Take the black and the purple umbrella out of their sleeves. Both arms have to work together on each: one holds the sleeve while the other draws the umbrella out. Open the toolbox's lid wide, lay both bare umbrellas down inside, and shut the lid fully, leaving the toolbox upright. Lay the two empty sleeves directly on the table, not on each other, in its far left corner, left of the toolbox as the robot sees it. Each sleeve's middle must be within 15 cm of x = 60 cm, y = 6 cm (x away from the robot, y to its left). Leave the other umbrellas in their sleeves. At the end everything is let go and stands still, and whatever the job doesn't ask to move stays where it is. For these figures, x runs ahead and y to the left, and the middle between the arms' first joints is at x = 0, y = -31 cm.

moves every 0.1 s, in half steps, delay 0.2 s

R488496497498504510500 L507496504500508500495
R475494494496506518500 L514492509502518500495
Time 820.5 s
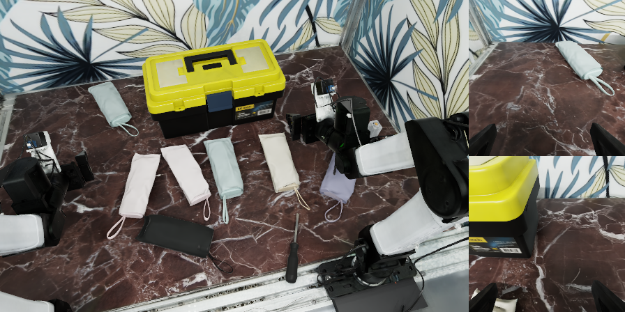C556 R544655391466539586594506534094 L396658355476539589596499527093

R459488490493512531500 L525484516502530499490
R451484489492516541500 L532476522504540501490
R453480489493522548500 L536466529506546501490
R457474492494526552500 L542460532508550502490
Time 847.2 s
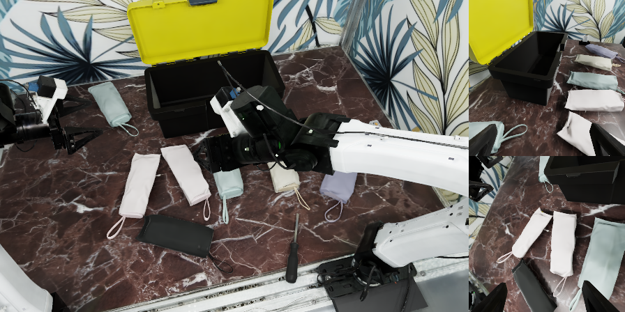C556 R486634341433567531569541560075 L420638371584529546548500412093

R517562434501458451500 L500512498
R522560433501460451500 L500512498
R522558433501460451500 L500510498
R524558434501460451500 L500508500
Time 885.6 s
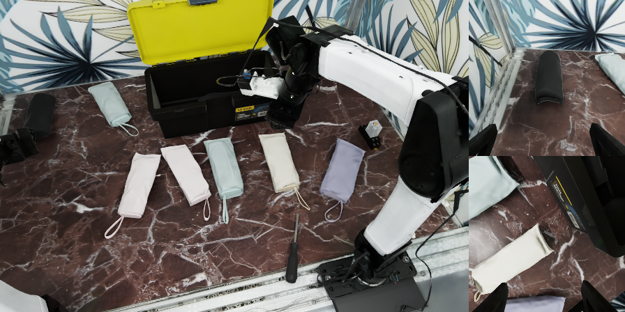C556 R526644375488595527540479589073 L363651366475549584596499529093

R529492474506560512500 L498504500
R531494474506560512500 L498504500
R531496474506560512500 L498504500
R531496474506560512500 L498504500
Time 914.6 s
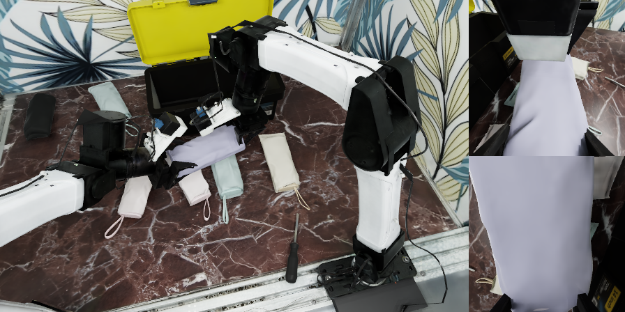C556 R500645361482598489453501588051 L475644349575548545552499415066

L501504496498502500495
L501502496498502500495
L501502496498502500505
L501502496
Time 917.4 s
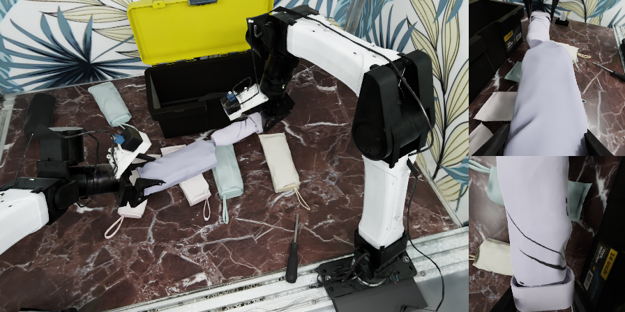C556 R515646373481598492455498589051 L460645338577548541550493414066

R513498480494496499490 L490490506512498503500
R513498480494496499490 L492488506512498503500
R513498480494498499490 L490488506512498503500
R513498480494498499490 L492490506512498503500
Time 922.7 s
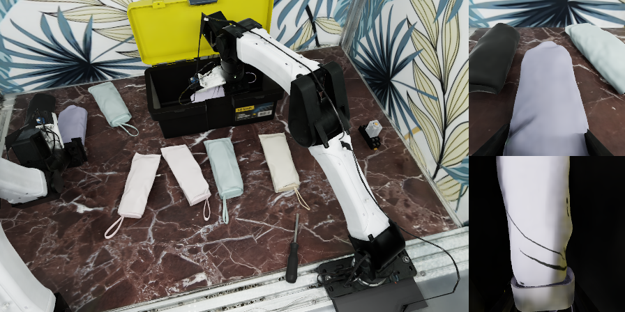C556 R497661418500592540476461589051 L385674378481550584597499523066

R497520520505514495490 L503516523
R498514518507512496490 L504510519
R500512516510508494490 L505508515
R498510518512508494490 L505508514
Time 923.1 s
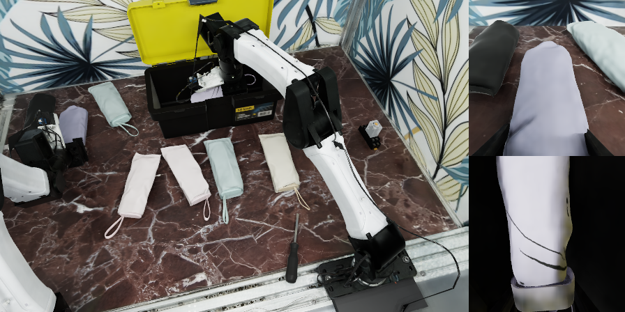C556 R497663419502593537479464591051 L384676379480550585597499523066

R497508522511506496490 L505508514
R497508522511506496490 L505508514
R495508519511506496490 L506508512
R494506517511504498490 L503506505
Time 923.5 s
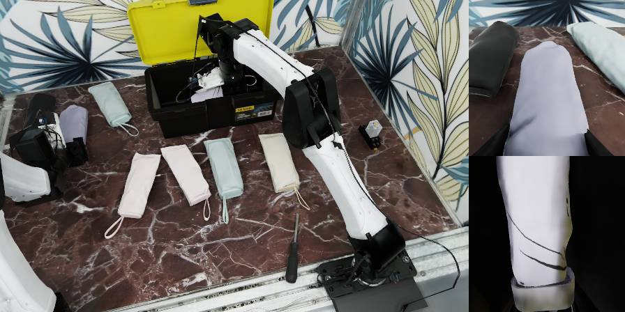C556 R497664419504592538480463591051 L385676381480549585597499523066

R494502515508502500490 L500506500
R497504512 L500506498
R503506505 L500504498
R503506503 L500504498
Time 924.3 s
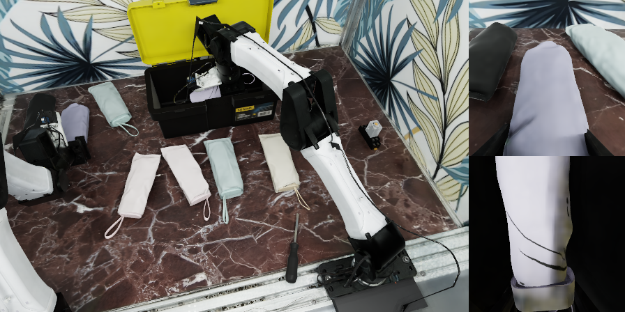C556 R496664421504590542481459589051 L385676381480548585597499524066

R502504499 L500504498
R500504498 L500504498
R500504498
R503504497 L500504498
R503504497
R503504497
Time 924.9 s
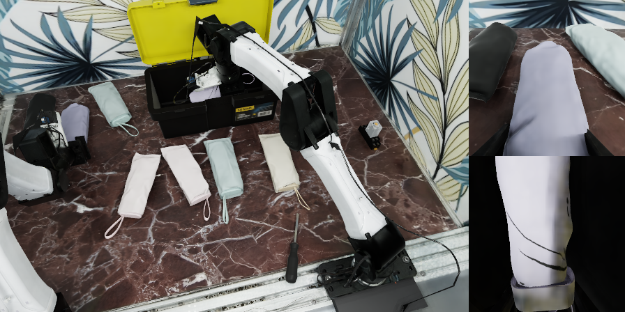C556 R496664421504590542481459589051 L385676381480548585597499524066

R501504496499500498514 L500504498498500500529
R501504496499500498509 L500504498498500500529
R503504497499500498508 L500500500498500500517
L500494502
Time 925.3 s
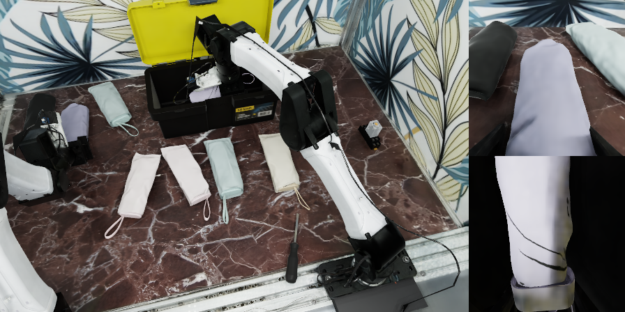C556 R496665421505590542481459589061 L385678381480550584597499524093

R500494498 L499492504
R501494496 L499488506
R501494496 L499488506
R500478500506492501500 L496482491
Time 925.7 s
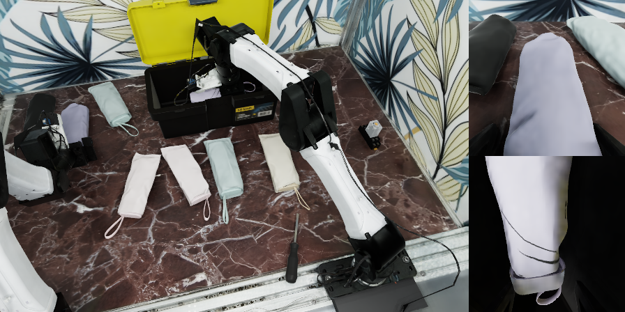C556 R496665421505591542481460589060 L385678381480551584597499524093

R498462501514486503500 L493476478
R498432500518472504500 L501456453
R490386508522462509500 L509436434
R485358503516454518500 L510414420
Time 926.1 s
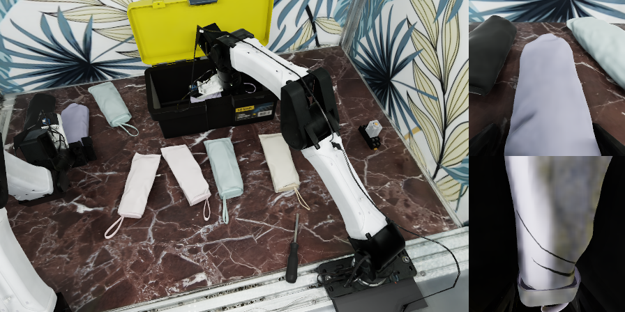C556 R498669418507591540475463589060 L385677379480551583597499524093

R490362481504450519500 L513406417
R491378469507456522500 L517408410
R491394459513464524500 L520416404
R480404464527478525500 L520438414
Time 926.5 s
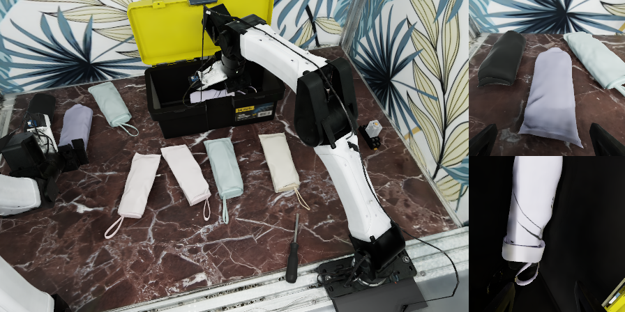C556 R497651419492588546462454580060 L387661367478547585597499525093

R464398485544490531500 L519460426492504498500
R458390504556498534500 L514496450488504497500
R451384509562502533500 L510520465486504497500
R453372518564508534500 L505528477488502497500
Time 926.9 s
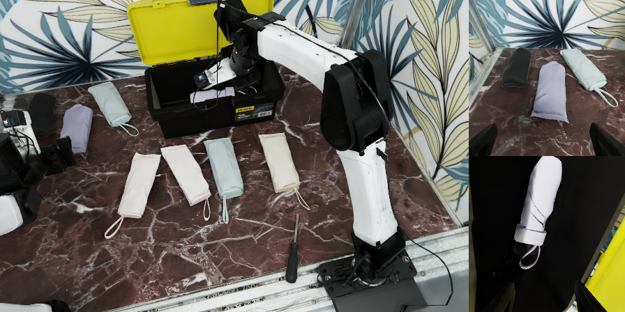C556 R496643411481581556460442571060 L390648357478545586597499525093

R460364521566512536500 L504522482492502498500
R465354525567514536500 L501516486
R470350522567516536500 L500508490
R471346520567516538494 L501498496
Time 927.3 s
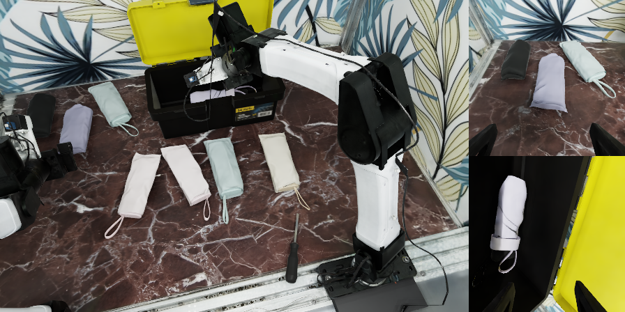C556 R491632412475562574468422554060 L390652355479550584597498525093

R474348516563514537494 L500494498
R485370513550512530500 L500492500
R489376510547510529500 L500494500
R495384505543510527500
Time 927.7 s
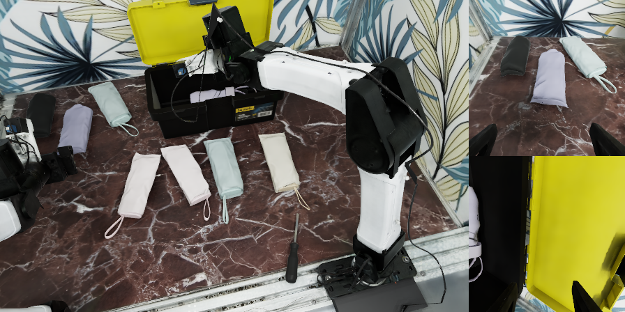C556 R486622414473543586479410538055 L390652355480550584597499524093

R494390501542508524500
R495394497538506521500
R499404498532504520500
R501412496529504517500
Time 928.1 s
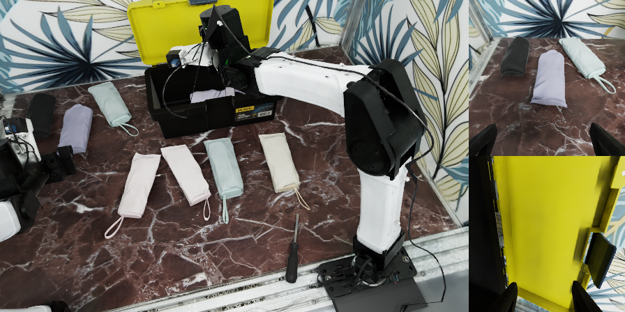C556 R484614416474528593486404525055 L390651355480550584597499524093

R503416495527504517500
R502420492525504516500
R500424492525504516500
R500424492525502516500
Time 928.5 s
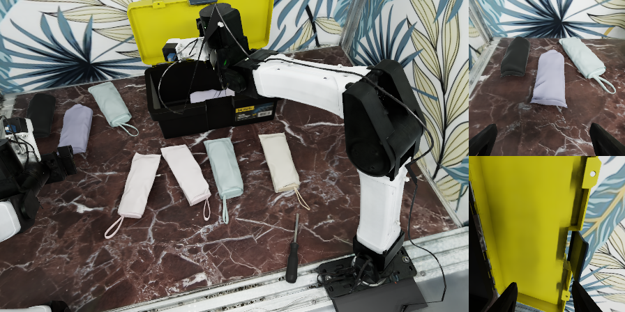C556 R483610416475521595489402519055 L390651355480550584597499524093

R500430492523502516500
R502438492520502513500
R504446491516502512500
R504452491512500509500
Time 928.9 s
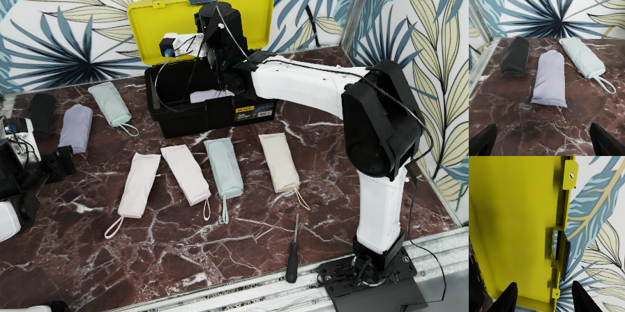C556 R483606416475514596492401513055 L390651355480550584597499524093

R504456491512500509500
R504456491510500509500
R504458491510500509500
R504460493508500508500
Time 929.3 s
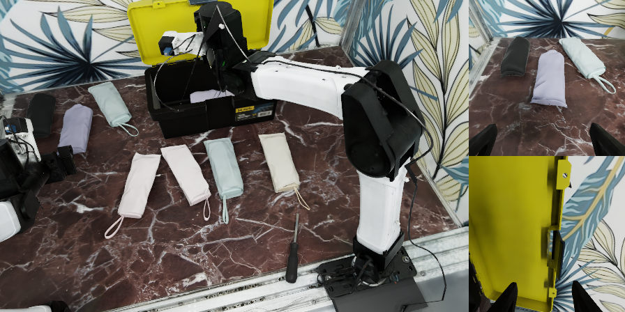C556 R483605416476513596492401511055 L390651355480550584597499524093

R503470495507500506500
R502488499
hold
R500510502
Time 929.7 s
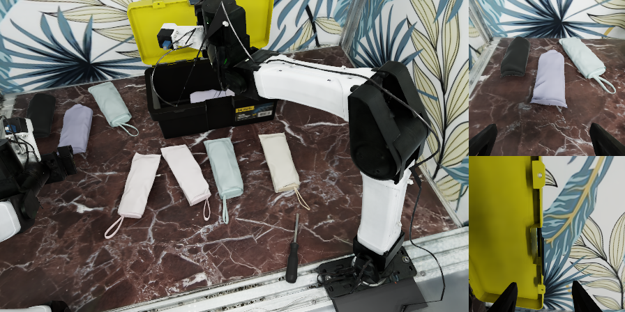C556 R483598415475507597497400506055 L390651355480550584597499524093

R500510502
R500510502
R500510502
R500510502
R500508502
R500508502
R500508502
R500508502
R497508514498500500493
R494508527498500500493
R488508540498500500492
R484508550498500500495
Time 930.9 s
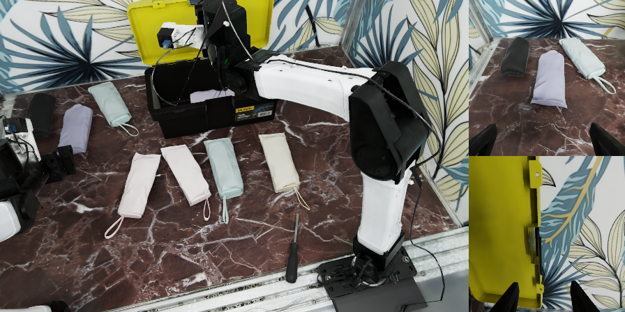C556 R483599416475507597496400507047 L390651355480549585597499524093

R490506541
R491506537
R488504534
R485502536
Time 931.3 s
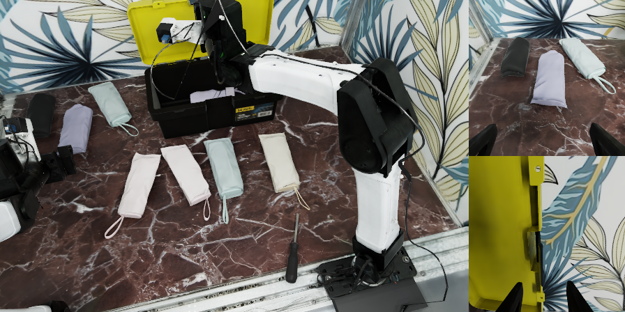C556 R482600421477508597496400507044 L390651355480549585597499524093

R489504530
R490508526498496500493
R490506526498496500493
R489504528
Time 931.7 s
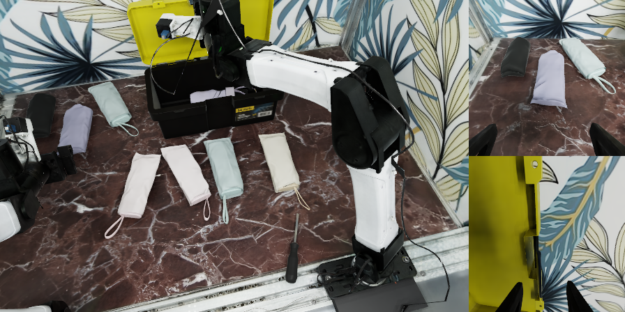C556 R482600424477508597496400507041 L390651355480549585597499524093

R489504530
R490506526
R491506521
R492508515
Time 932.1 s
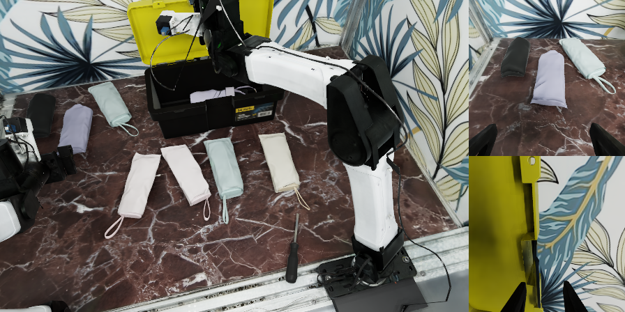C556 R481599427477508597496400507037 L390651355480549585597499524093

R493506513
R493504511
R493504511
R494504509
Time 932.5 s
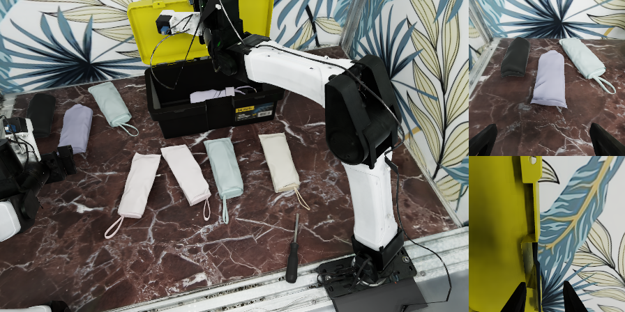C556 R481600428476508597496400508037 L390651355480549585597499524093

R496504507
R497502503
hold
hold
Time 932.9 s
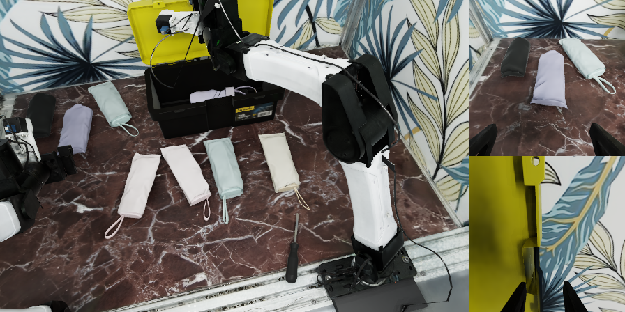C556 R480601429475509596496400508037 L390651355480549585597499524093

hold
R500498500502500500463
R500498500502500500463
R500498500502500500485
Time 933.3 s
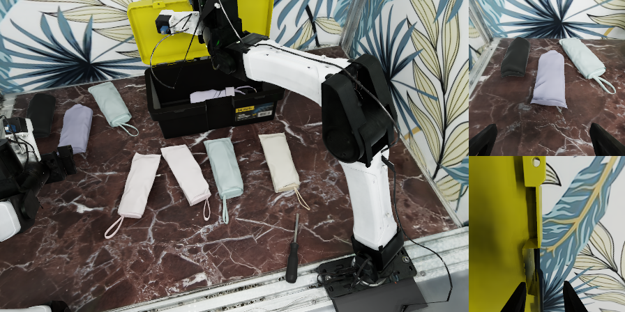C556 R480601429475509596496400508016 L390651355480549585597499524093

R500496498
R500496498
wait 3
R507498479
R512500458
R518506430
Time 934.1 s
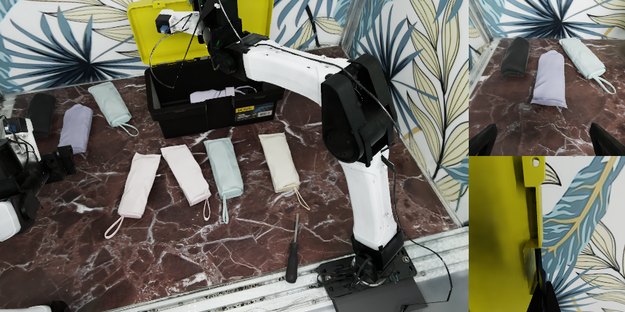C556 R480601429475508597498400508004 L390651355480549585597499524093

R529510412495502497497
R525510430493502494497
R524520432497502495497
R525528428501502496497
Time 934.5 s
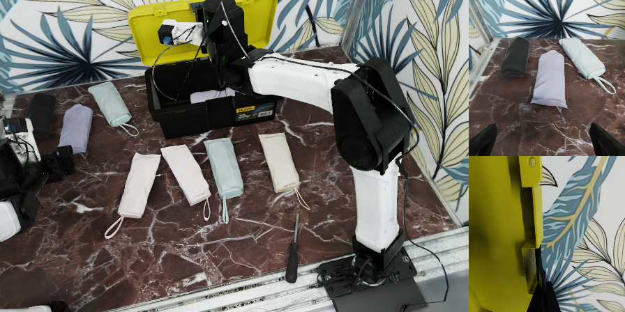C556 R483602418474505596499400505004 L390651355480549585597499524093

R523526438
R523534438500504498497
R521540435504504499497
R521538443
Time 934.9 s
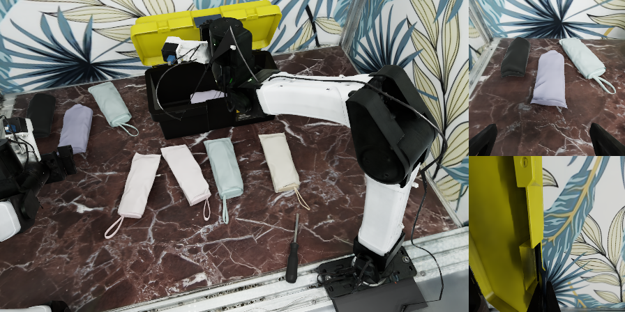C556 R485605409474501597500400501004 L390651355480549585597499524093

R522544441502504499497
R522552441505504497497
R520546449
R520554451502504499497
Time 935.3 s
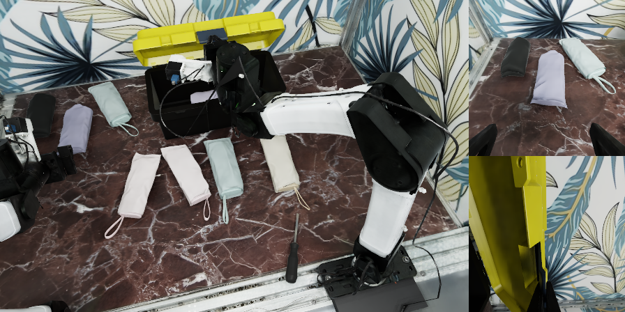C556 R487611400474496596501400496004 L390651355480549585597499524093

R519560453504502499497
R518552459
R517558463500504498514
R514562466497504497507
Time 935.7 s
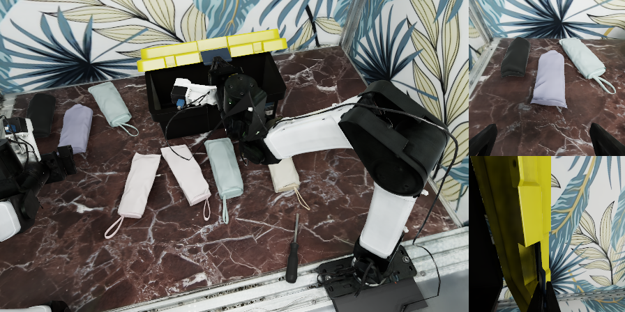C556 R489619392473493596501400493005 L390651355480549585597499524093

R514572466491504496508
R511572470487504501500
R509560478486504507500
R508556483488504509500
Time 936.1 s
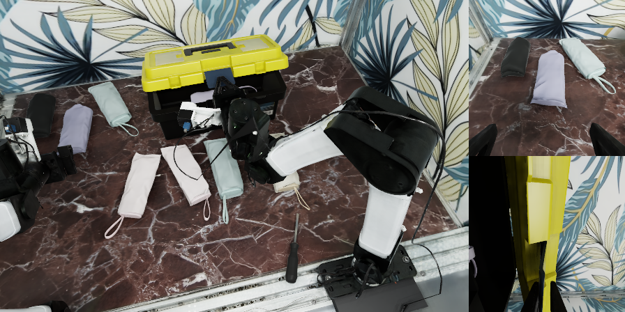C556 R491629388473497596493400495013 L390651355480549585597499524093

R507558487487504511506
R507560487487504511506
R507560489487504511512
R507552489489504514509
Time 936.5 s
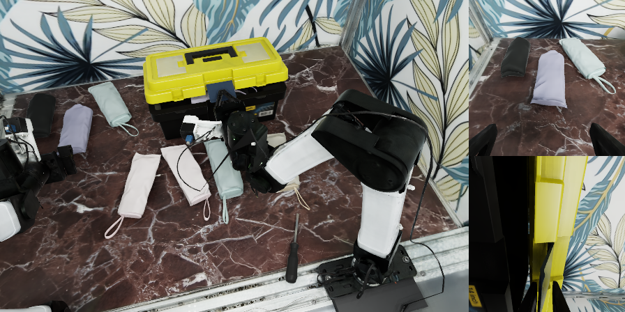C556 R491637386474502597491400500019 L390651355480549585597499524093

R508544492489504514505
R508532494491504514500
R507524496491504514500
R504526499489504512500
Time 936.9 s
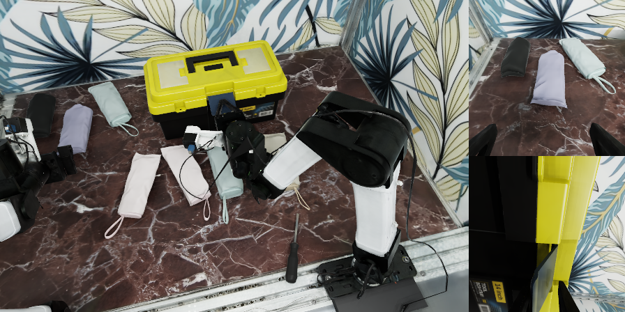C556 R492644386474505596490401503027 L390651355480549585597499524093

R504534501488504509500
R503536503486504509500
R501538502486504507500
R500534502486504507500
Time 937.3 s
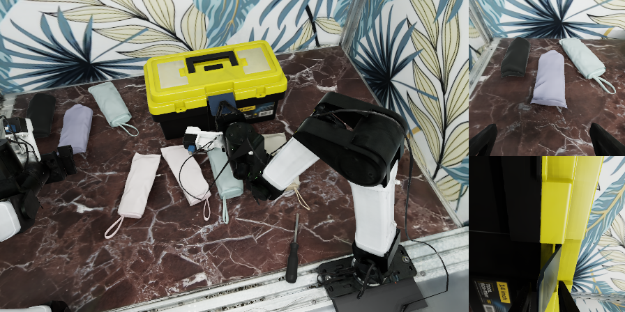C556 R492645386474506596492400504027 L390651355480549585597499524093

R500532502486502505500
R501530502488502506500
R500528502488502506500
R500528502488502506500
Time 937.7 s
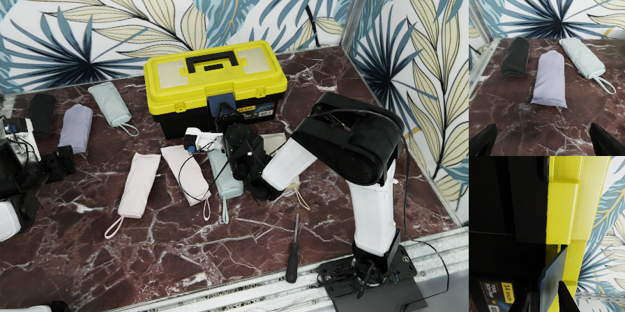C556 R491646386474507596493400505027 L390651355480549585597499524093

R500528502488502506500
R501528502488502506500
R502524500489502504500
R502520500491502502500
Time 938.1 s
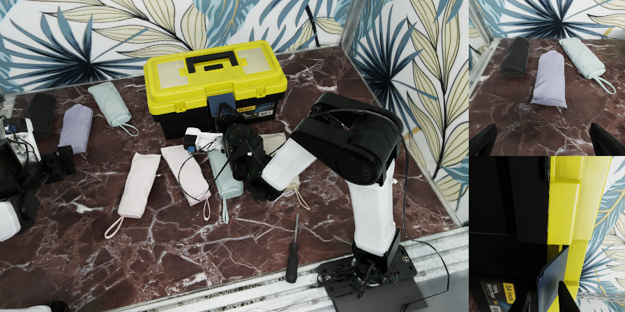C556 R491647386474508596495400506028 L390651355480549585597499524093

R502514500494502501500
R502508500
hold
hold
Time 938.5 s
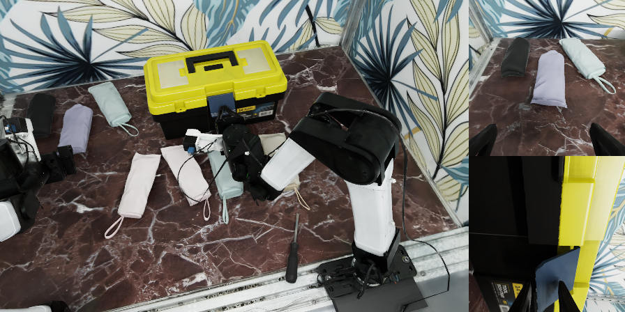C556 R491650386475511596495401511028 L390651355480549585597499524093

R502496500
R502494500
R502494500
R502494500
R502494500
R502496500
R502496500
R502496500
R501502502
R501508504498500500500
R501510504
R498512508
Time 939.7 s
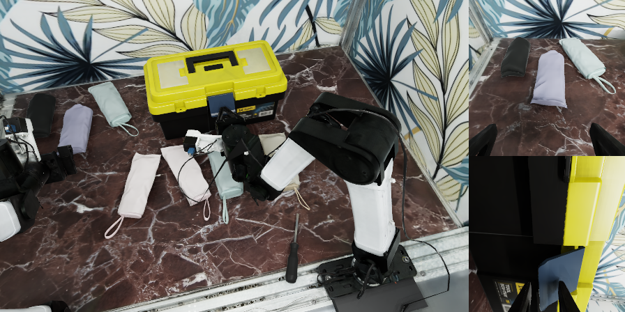C556 R492651386475512596495401511028 L390651355480549585597499524093

R497512514
R494512515
R493506513
R492500506
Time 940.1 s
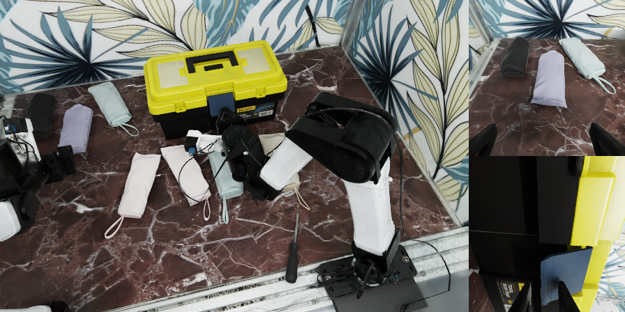C556 R492652387476513596494401512028 L390651355480549585597499524093

R491498502
R491498502
R491496502
R491496502
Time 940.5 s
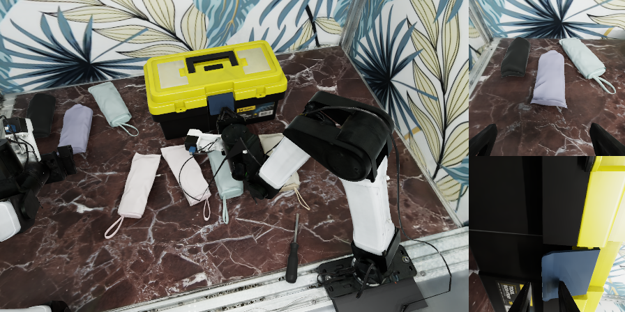C556 R492653388477513596494401512028 L390651355480549585597499524093

R491496502
R492496500
R494498501
R494498499
hold
R503496480498500500509
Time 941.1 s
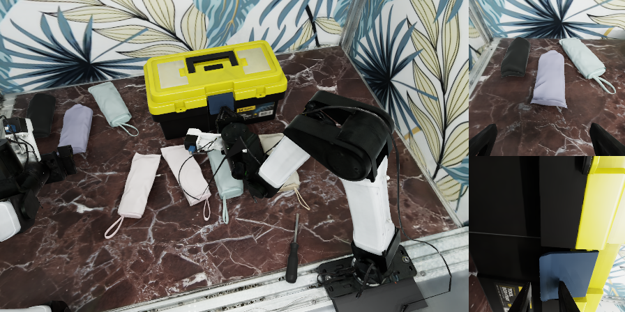C556 R492652388476513596495401512028 L390651355480549585597499524093

R507494461498500500509
R517486434494500499524
R523474419494502499520
R526468434496504501511
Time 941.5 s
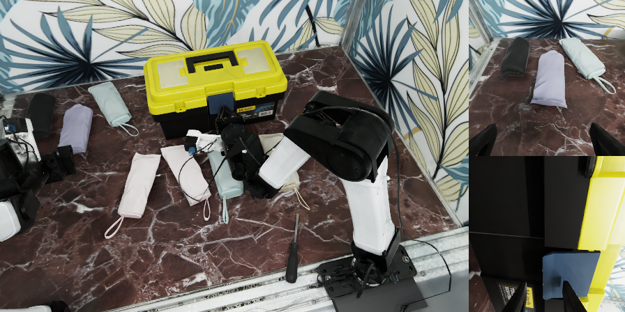C556 R492653383474516595493401514050 L390651355480549585597499524093

R527470447496508501522
R531486454495508497522
R533494454493508494512
R528494459495506495500
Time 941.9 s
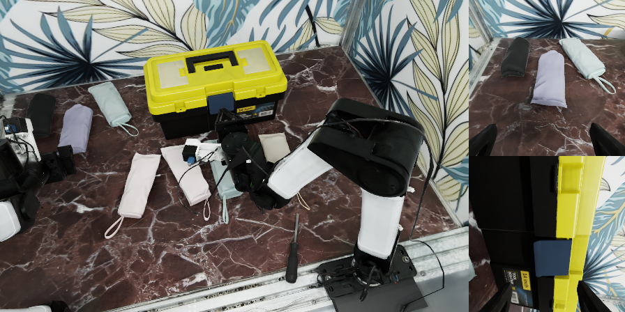C556 R492648376473516595495401516077 L390651355480549585597499524093

R528494468495508495517
R527496471495508495517
R527496473495506495510
R525496473497506495500
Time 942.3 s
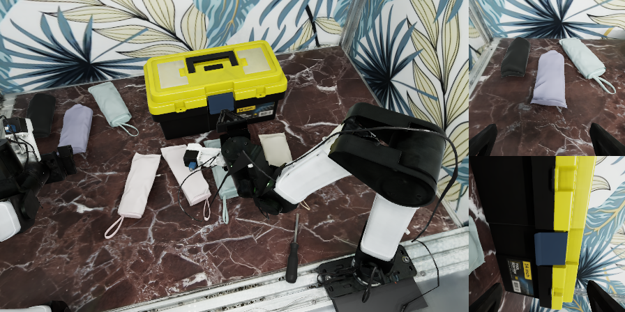C556 R494646372473519594494402518093 L390651355480549585597499524093

R527498473497506495500
R525498473497506495500
R524498477499506496500
R522500485499506496500
